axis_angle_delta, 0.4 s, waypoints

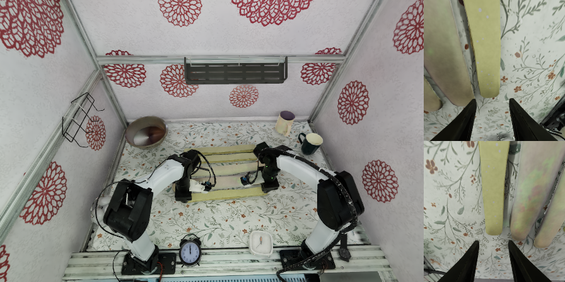R 284 -180 69, 0 -2 -100, 100 10 0, 49. L 251 180 58, -4 4 -100, -100 -4 4, 50. Camera -119 70 892, 63 -2 -77, -3 -100 0

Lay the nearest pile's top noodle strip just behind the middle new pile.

right position: 0.0 0.1 -1.1; rotation: 0.23 0.28 -0.93 1.4; gripper: 4.9
left position: 0.4 -0.3 0.0; rotation: -0.60 -0.59 0.54 2.6; gripper: 5.0
